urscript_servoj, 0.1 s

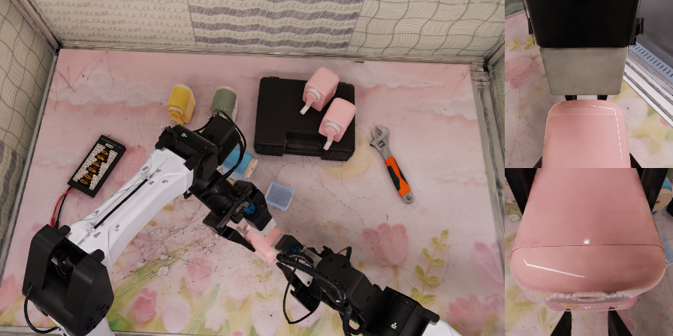R joints 56 62 33 -11 1 0, 186 -40 134, 45 61 -65, 81 -59 1, 29. L joints -31 109 90 -76 53 98, 226 16 180, -47 -67 -58, -81 58 -1, 54. Camera 77 22 911, 35 1 -94, 5 -100 0
servoj([0.9726, 1.0756, 0.5743, -0.1988, 0.0250, -0.0010]) # right
rq_move(176) # right
servoj([-0.5433, 1.9074, 1.5718, -1.3303, 0.9277, 1.7062]) # left
rq_move(108) # left

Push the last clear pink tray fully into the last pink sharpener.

servoj([0.9707, 1.0925, 0.6069, -0.1922, 0.0229, -0.0018]) # right
rq_move(180) # right
rq_move(220) # left
